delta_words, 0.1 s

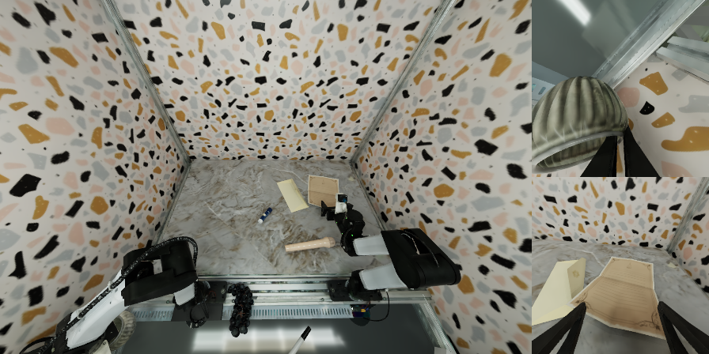R 343 691 414, -3 25 97, 100 -6 5, 94. L -507 703 -79, -45 89 -11, -57 -37 -73, 8. Camera 794, 1 77 64, 100 -1 0

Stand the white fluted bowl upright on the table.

R right 0 L right 1 up 27 away 40 cw 10 tipleft 2 close 8
